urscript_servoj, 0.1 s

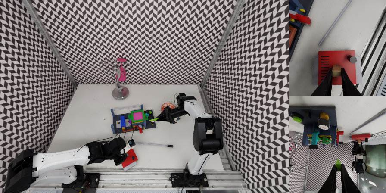R joints 3 102 75 -65 -61 82, 307 -142 153, -7 87 -49, -99 -11 -6, 11. L joints -65 68 34 -27 -2 -3, 125 56 60, 23 -43 -87, -88 -48 0, 20. Camera -107 -60 880, 63 0 -77, 0 -100 -1
servoj([0.0487, 1.7840, 1.3018, -1.1355, -1.0657, 1.4318]) # right
rq_move(223) # right
servoj([-1.1270, 1.1873, 0.5991, -0.4683, -0.0391, -0.0443]) # left
rq_move(200) # left

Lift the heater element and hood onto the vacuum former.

rq_move(255) # right
servoj([-1.1342, 1.1450, 0.6794, -0.5785, -0.0426, -0.0506]) # left
rq_move(227) # left
